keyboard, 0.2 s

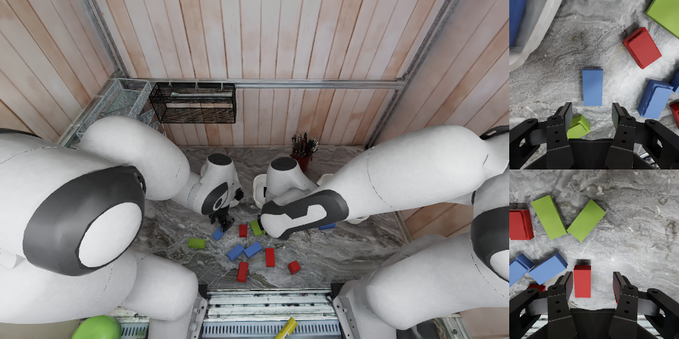R 80 770 337, 1 99 -15, 100 0 2, 47. L -137 797 378, -12 98 -15, 78 0 -62, 47. Camera 879, 0 77 63, 100 0 0

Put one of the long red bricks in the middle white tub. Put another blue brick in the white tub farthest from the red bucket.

R> a12 f13 s39 i1 x1 L> f4 w2
